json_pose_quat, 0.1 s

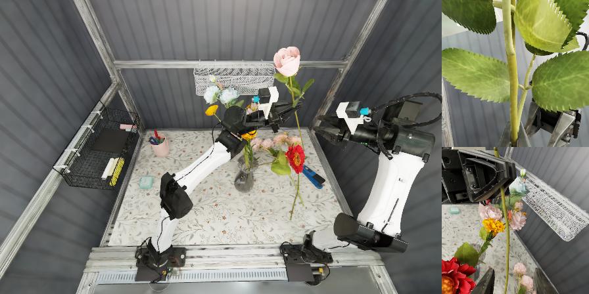R 290 -264 496, 60 78 -20, 78 -51 35, 39. L 305 -177 559, 0 -88 47, -97 -11 -21, 1. Camera -123 56 894, 63 -1 -78, -2 -100 0
{"right": {"position": [0.290, -0.264, 0.496], "rotation": [0.172, -0.622, -0.463, -0.608], "gripper": 0.039}, "left": {"position": [0.305, -0.177, 0.559], "rotation": [0.532, 0.316, -0.404, 0.673], "gripper": 0.001}}

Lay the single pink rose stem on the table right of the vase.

{"right": {"rotation": [0.171, -0.622, -0.463, -0.608]}, "left": {"position": [0.303, -0.175, 0.562], "rotation": [0.531, 0.314, -0.405, 0.675], "gripper": 0.000}}
